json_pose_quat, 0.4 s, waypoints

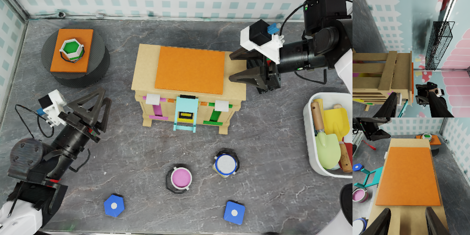R 413 -119 248, 8 87 -50, 100 -8 2, 50. L 340 176 218, 87 -49 -1, 1 0 100, 41. Camera 122 1 729, 33 2 -94, 3 -100 -1
{"right": {"position": [0.413, -0.119, 0.248], "rotation": [0.335, -0.631, -0.591, -0.375], "gripper": 0.050}, "left": {"position": [0.340, 0.176, 0.218], "rotation": [0.610, 0.612, 0.359, 0.354], "gripper": 0.041}}

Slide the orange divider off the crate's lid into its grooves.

{"right": {"position": [0.414, -0.119, 0.247], "rotation": [0.336, -0.634, -0.590, -0.371]}, "left": {"rotation": [0.609, 0.613, 0.359, 0.354], "gripper": 0.040}}
